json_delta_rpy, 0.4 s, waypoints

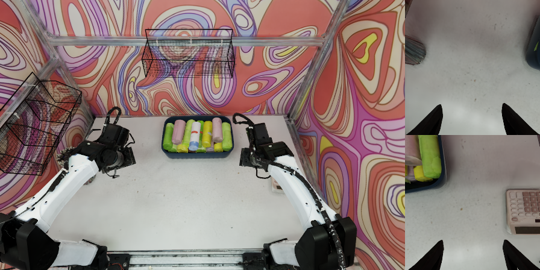R 323 -261 191, 48 -8 -87, -16 -99 1, 70. L 322 256 191, 46 17 -87, 35 -94 0, 68. Camera -119 -61 885, 63 0 -77, -1 -100 0

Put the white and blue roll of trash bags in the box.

{"done": true}
